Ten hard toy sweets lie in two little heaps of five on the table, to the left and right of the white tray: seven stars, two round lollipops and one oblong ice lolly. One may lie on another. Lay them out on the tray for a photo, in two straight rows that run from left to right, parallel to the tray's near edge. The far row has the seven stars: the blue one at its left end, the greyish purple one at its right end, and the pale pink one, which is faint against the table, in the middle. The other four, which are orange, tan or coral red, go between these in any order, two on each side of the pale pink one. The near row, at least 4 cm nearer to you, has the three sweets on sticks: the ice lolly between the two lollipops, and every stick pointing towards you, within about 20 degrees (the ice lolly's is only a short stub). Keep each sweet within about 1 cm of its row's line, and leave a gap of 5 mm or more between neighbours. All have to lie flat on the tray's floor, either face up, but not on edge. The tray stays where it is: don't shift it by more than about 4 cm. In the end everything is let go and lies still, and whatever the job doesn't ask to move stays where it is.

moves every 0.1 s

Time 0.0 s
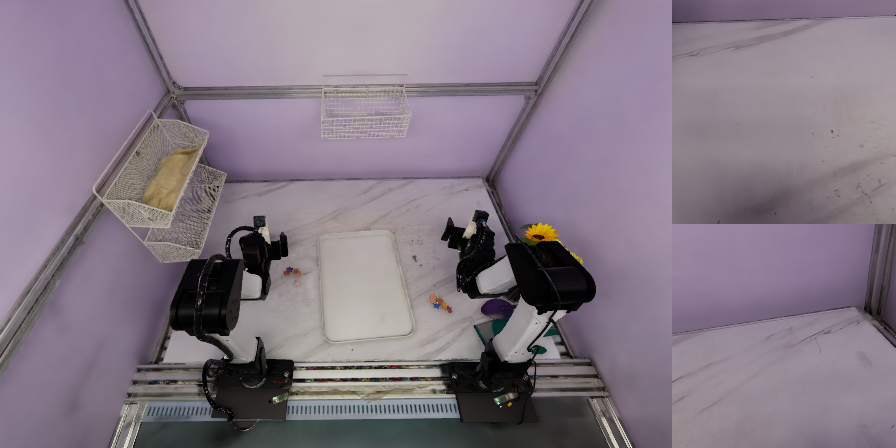C552 R598686393523516596597505476093 L437695390493538592600505506092

R498500493493496498495 L504499494492500499495
R495501486486492496495 L509499488485499498495
R492501474481488494494 L515496481479499497494
R490505466478487493494 L520495477477498497494
R487519459473485492494 L520506469472497497494
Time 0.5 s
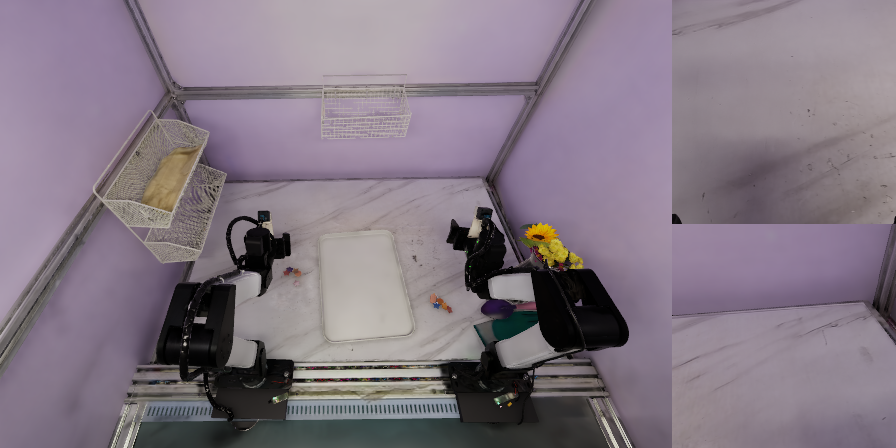C552 R596681387515525596599498485084 L443691386496552585600504503083

R486529457469485491494 L518516462468496497494
R486533455468485491494 L516518459467495498494
R486533453467485491494 L515514458468495498494
R487529453468484491494 L516511458470495498494
R487523454470484492494 L516509458471495498494
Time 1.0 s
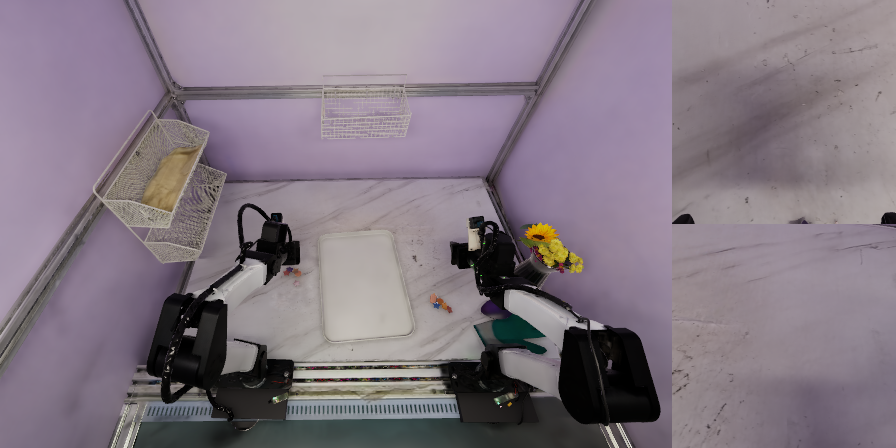C552 R591686372503554584599487504073 L452695373497579561600502502072

R487519454471484492494 L516509459471495499494
R487519453471485492494 L515509460471495499494
R486519452471484492494 L513512462470495499494
R487518451472484492494 L512512463470495498494
R485517450473484493494 L511511466470496498494
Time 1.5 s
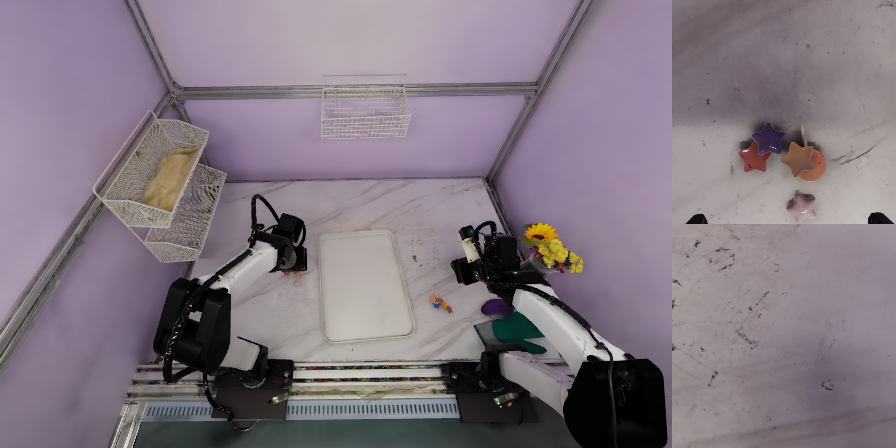C552 R587691357497577563595483525063 L459697362497594533600502505062

R486515450473484493494 L511509470470497497494
R487514451474484493494 L509508474470497497494
R489512454475485493494 L507507477472498497494
R492510464480488494494 L504504480478498498494
R494510468481489494494 L501501483485498498494
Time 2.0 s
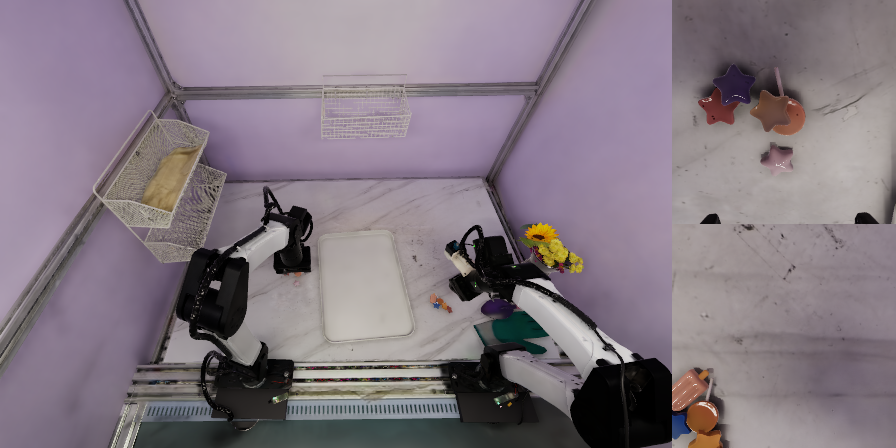C552 R582695343494592539588487545053 L462701358499600505600501505051

R496507473483490495494 L498498486491498499494
R497506475484491495494 L497497490494498500494
R498503482488493496494 L498497494495498500494
R498502483488493496494 L498496495496498500494
R499502485488493496494 L498497496497498500494
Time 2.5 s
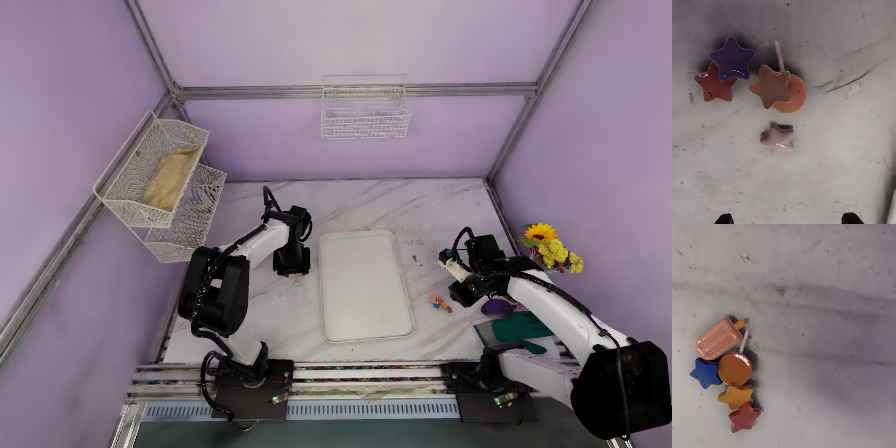C552 R581697337495597523583492554042 L462700355499600500600501506041

R499502485488492495494 L498499497498499500494
R499502485488492495495 L499500498498499501494
R499503485485490494494 L500500500499500500494
R500503485481488493494 L500500501500500500495
R501502487484490494500
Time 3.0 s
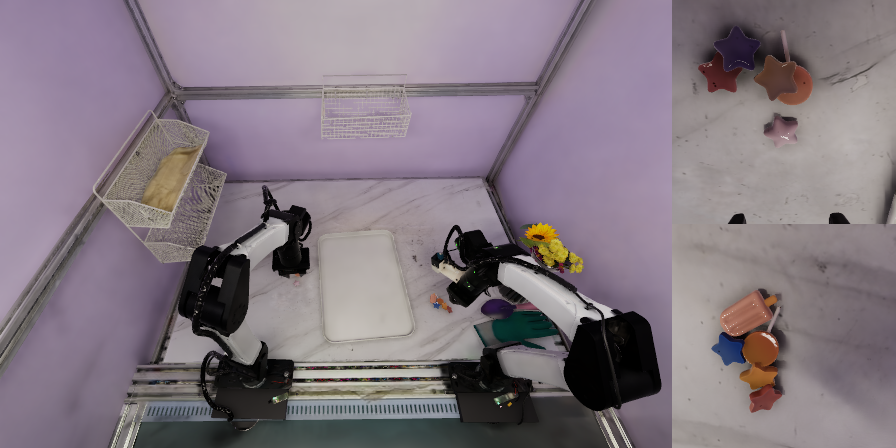C552 R579699335498600507578498563033 L462700355499600498600501507031

R502500488489493496500
R503498489494495497500
R503497490495496498500
R503497492496497498500
R502497493497498498500
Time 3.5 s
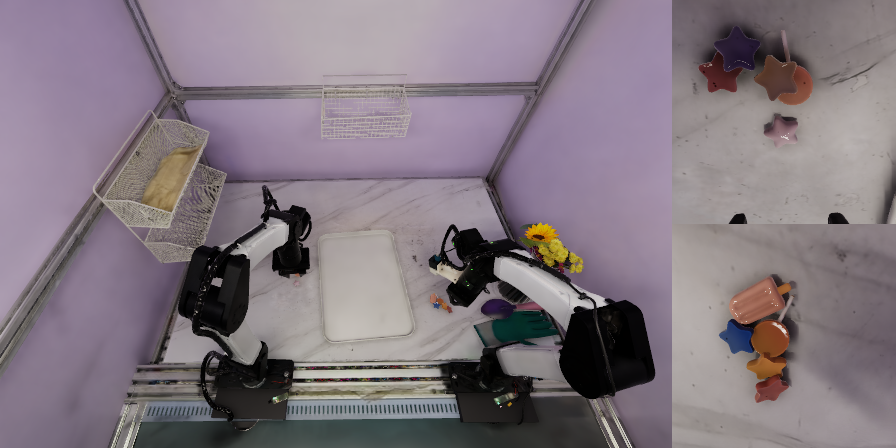C552 R579699334499600502575500566032 L462700355499600498600501507031

R502498494497498499500
R501499496
R501499498
hold
hold
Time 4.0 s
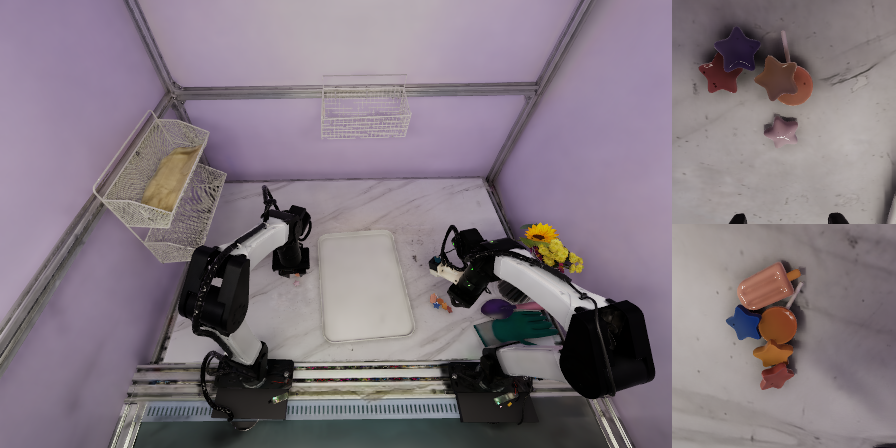C552 R580699332500600499573501568032 L462700355499600498600501507031

hold
L499514501
L498524501500501500500
L497531501
L497531501499502501500
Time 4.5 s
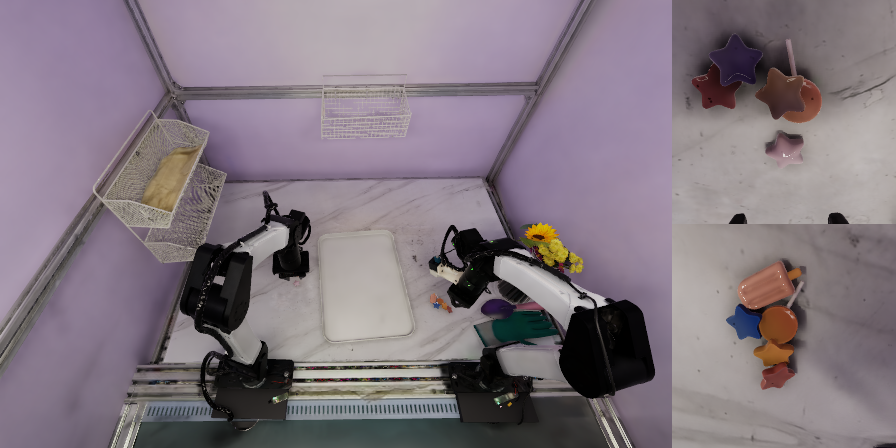C552 R580699332500600499573501568032 L461706355499600498600501508031

L498526503
L499520503
L500517502
L500515501
L499515499
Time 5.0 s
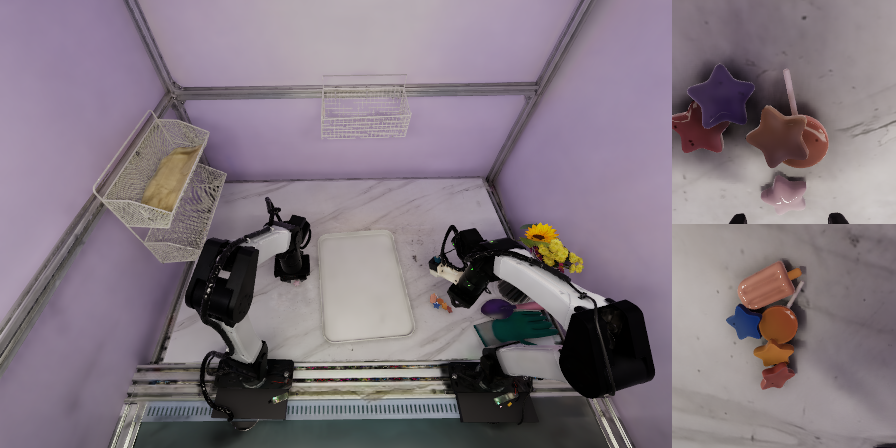C552 R580699332500600499573501568032 L461712356500600499600500507031

L499515498
L499515497
L499515497
L499512497
L499509496
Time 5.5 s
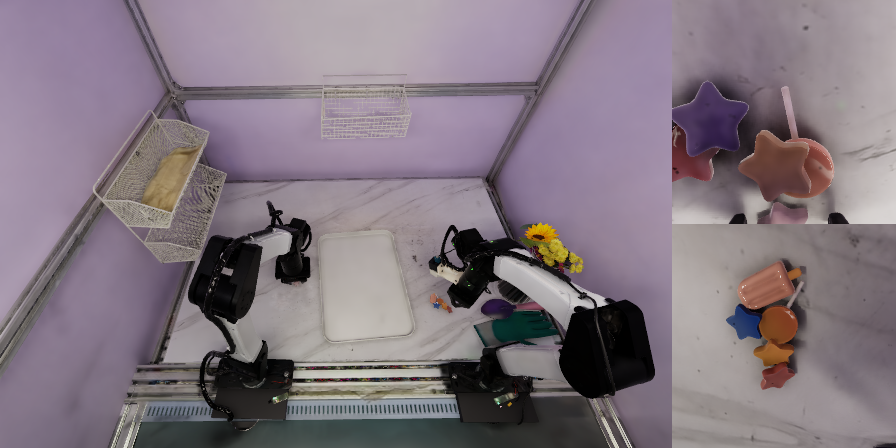C552 R580699332500600499573501568032 L461715356500600499600500507031

L499507496
L498506495
L498506495
L498506495
L498505496
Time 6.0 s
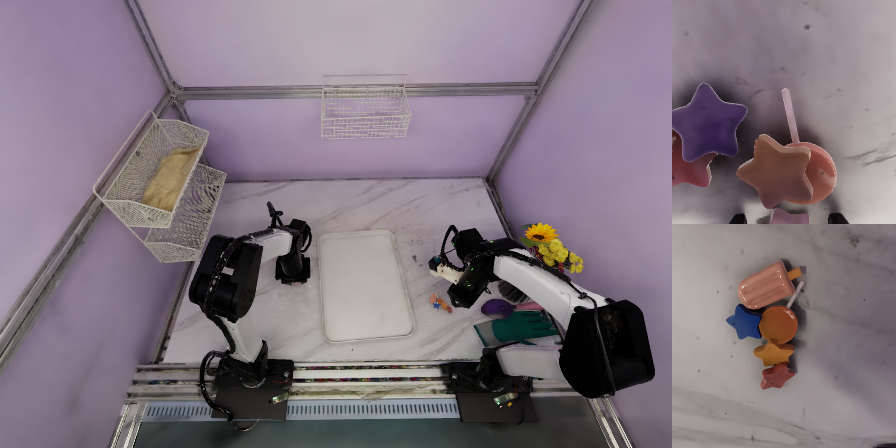C552 R580699332500600499573501568032 L461716356500600499600500506031

L499503497
L499502498
L499502498499501500495
L499502498499501500495
L499502498499501500494
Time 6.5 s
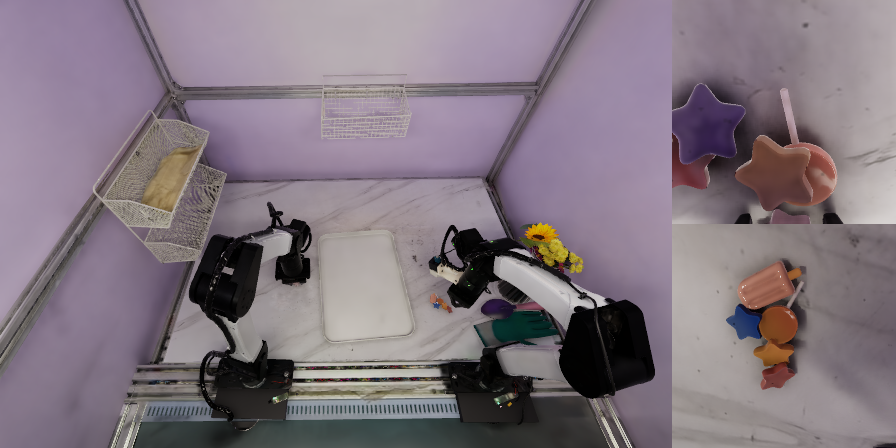C552 R580699332500600499573501568032 L461716356500600499600500505026

L499502498499500501494
L499502498499500501494
L499502498499500500494
L499502498499500500494
L499502498499500501494
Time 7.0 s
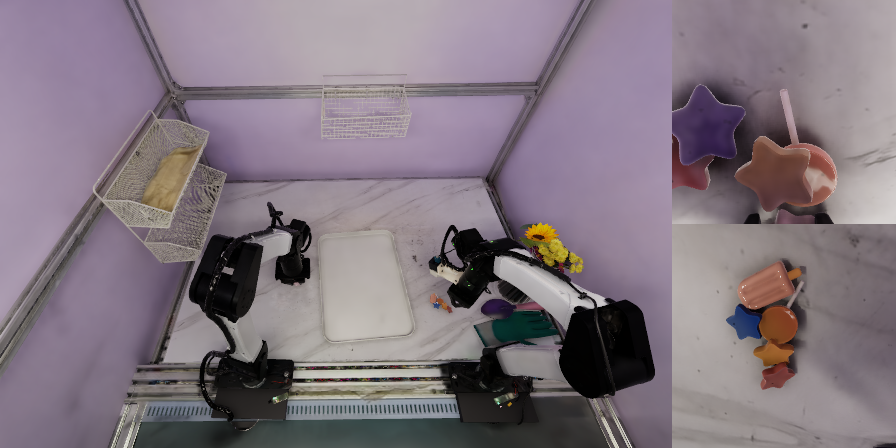C552 R580699332500600499573501568032 L461716356500600499600500505020

L499502498499500501495
L499502498499500500495
L499502498499500500507
L499502498
L499502498
L499502498
L499502498
L499489498
L499475498
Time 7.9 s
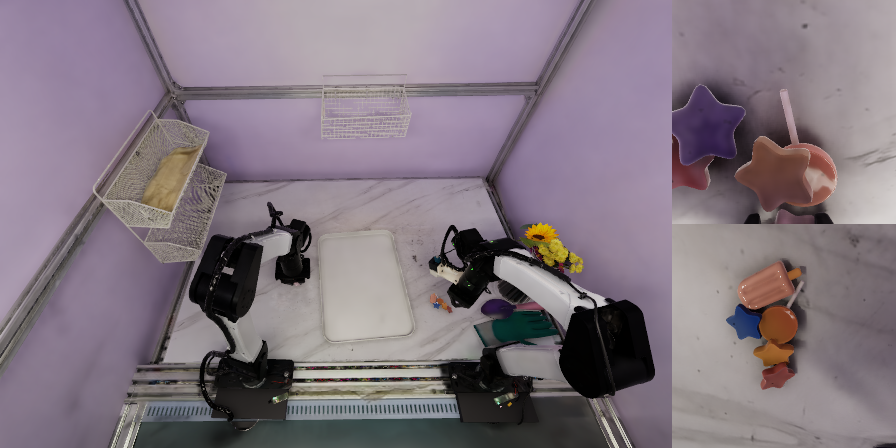C552 R580699332500600499573501568032 L461716356500600498600501505020

L501469498
L505463501
L520462505504500499500
L534463505505500499500
L545470503505499499500
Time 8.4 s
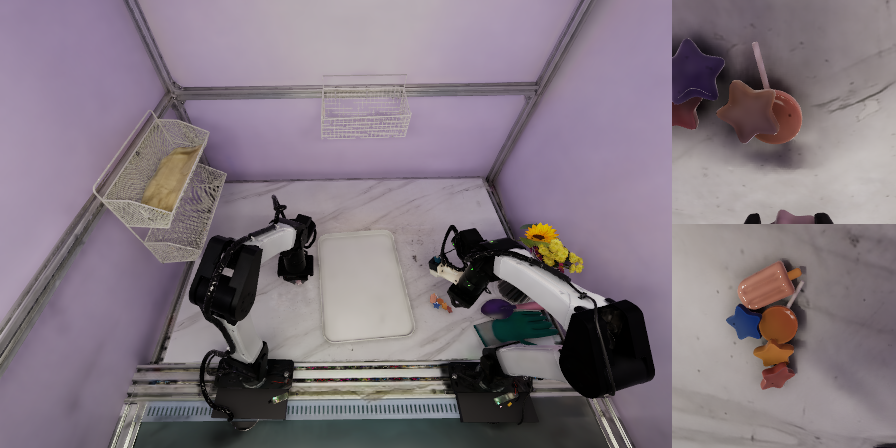C552 R580699332500600499573501568032 L466709354498600495600502503020

L549475502504498499500
L548481501503496499500
L534486502502495499500
L534488502502495499500
L538488501502495499500
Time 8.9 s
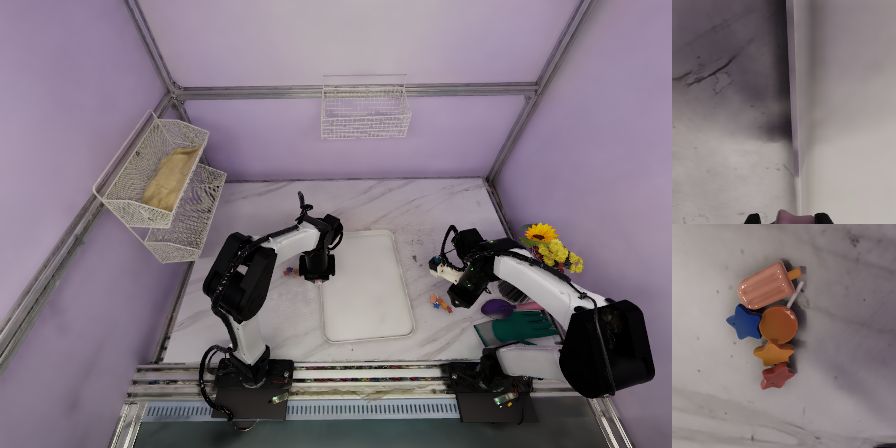C552 R580699332500600499573501568032 L480707353497600495600503503020

L547488503503496498500
L539488502503497498500
L537489502503497498500
L540490501502496498500
L546490502503497498500
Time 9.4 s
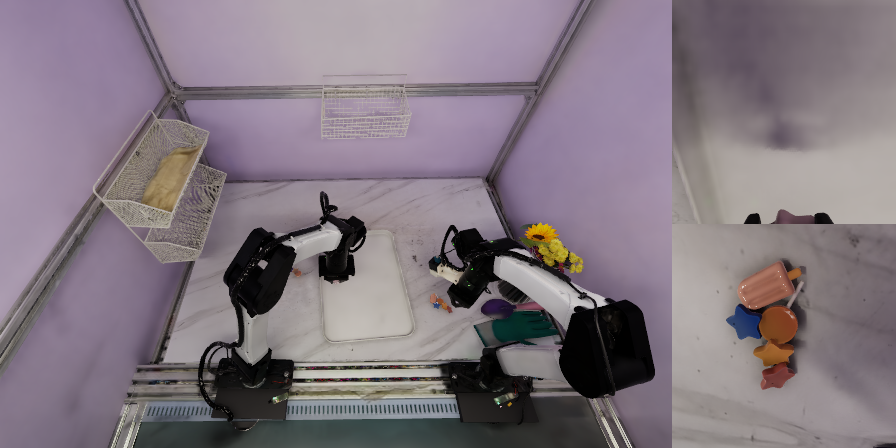C552 R580699332500600499573501568032 L495707353497600496600503503020

L551493499503498498500
L549494498502497498500
R498514499500500500506 L538495500502496498500
R496524498500499500506 L527495501502496498500
R495532497 L518494500502497498500
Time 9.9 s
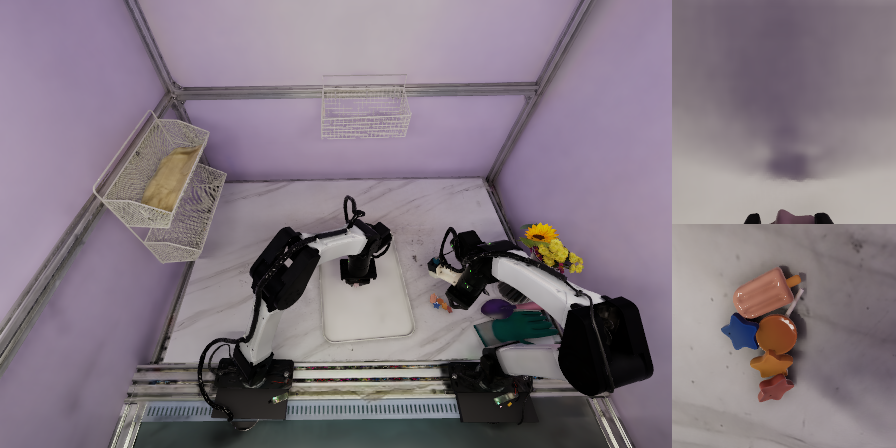C552 R579703332500600499573501568037 L508710351496600496600504504020

R496526497 L515491502502498498500
R497520501502499500495 L516495502502498497500
R498516503503500500495 L516499503503499497500
R498513501501500500495 L515499502503499497500
R499514498 L514498502503499497500
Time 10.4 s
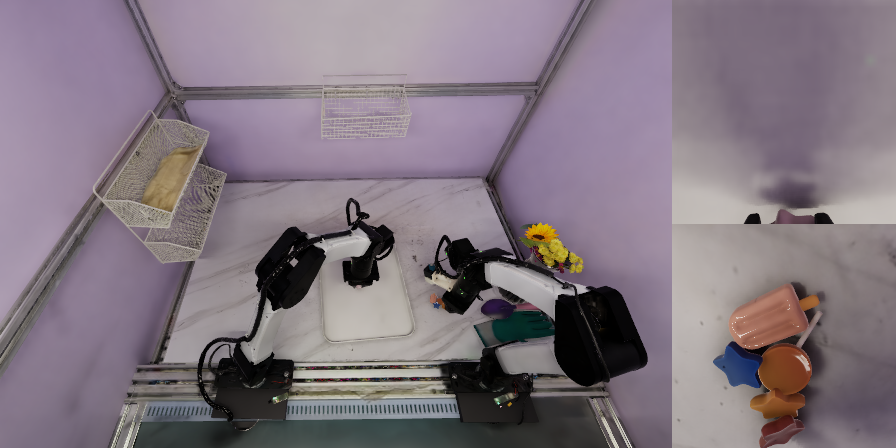C552 R578709332500600499573501569032 L510713351496600496600504505020

R499513498 L512498502503499497500
R500514496 L510498502502499497500
R500513496 L509499501502500497500
R500513496 L507501500
R499513497 L507501500
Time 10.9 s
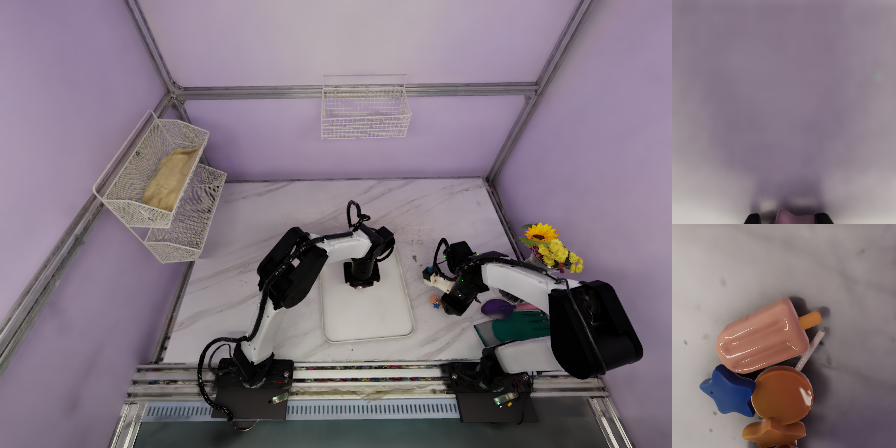C552 R578713332500600499573500569032 L511715352497600497600503505020

R499510497 L508498500
R500507496 L508498500
R500504496 L508497501
R500504495 L508497501
R500504494 L508497501
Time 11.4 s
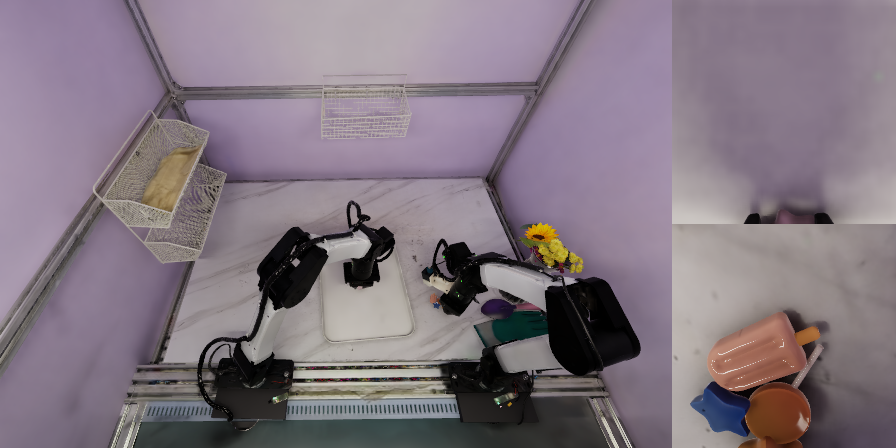C552 R578714333500600500573500569032 L511715352497600497600503505020

R500504494 L508497501
R500503495 L508497501
R500501497 L508497501
R501501498 L508497501
R501501498500500500495 L508498501
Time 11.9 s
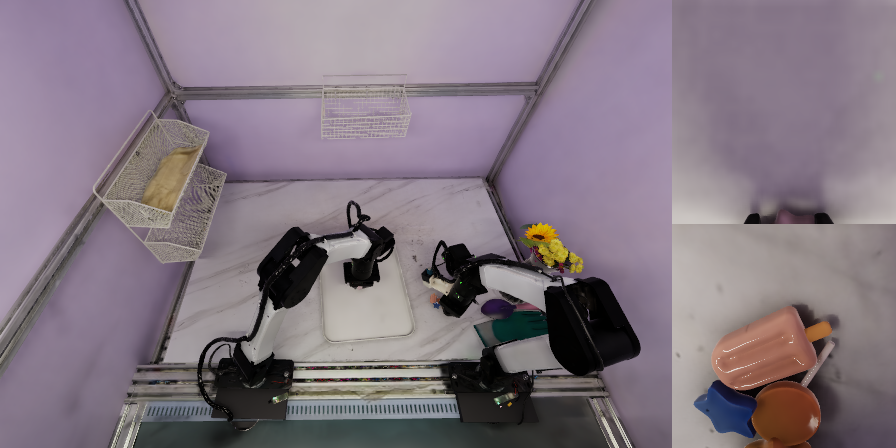C552 R578715332501600499573500569031 L511715352497600497600503505020

R501501498500500500495 L508497501
R500501498500500500494 L508498501502500498514
R500501498499500500494 L508498501502500498509
R500501498499500500494 L509498500
R501501499499500500494 L510498500501500497500
